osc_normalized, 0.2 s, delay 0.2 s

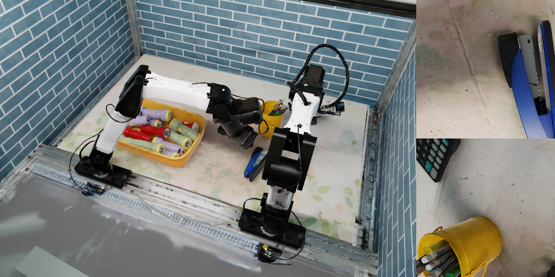R 327 -303 212, 60 0 -80, -75 -33 -57, 40. L 217 -129 141, 46 -16 -88, -34 -94 -1, 76. Camera -590 -328 992, 65 26 -72, 37 -93 0

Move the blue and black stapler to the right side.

done
